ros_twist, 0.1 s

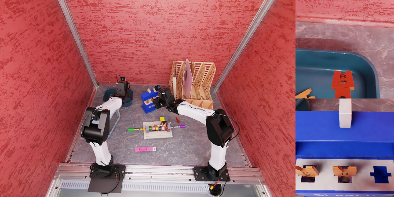R 444 20 147, 67 39 -63, 50 -86 0, 38. L 513 256 162, 82 8 -57, 9 -100 -1, 15. Camera -135 86 872, 63 0 -77, 2 -100 2

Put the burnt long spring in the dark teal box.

right_twist: {linear: {x: 0.059, y: 0.047, z: -0.038}, angular: {x: 0.07, y: -0.02, z: -0.02}}
right_gripper: {position: 0.038}
left_twist: {linear: {x: -0.015, y: 0.002, z: -0.113}, angular: {x: -0.01, y: 0.04, z: 0.03}}
left_gripper: {position: 0.010}
